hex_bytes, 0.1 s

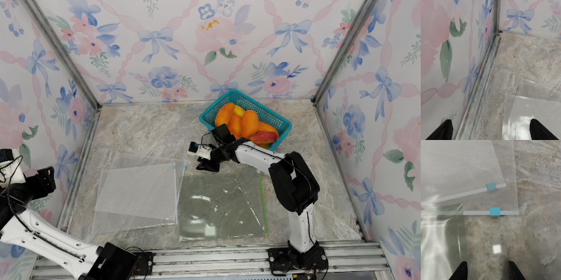R -50 854 442, -69 72 4, 11 4 99, 36. L -504 599 279, -24 53 81, 96 -1 28, 75. Camera 918, -1 84 55, 100 1 0

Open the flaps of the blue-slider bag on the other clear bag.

80F8078217FE80280B9C1800800800800800800320
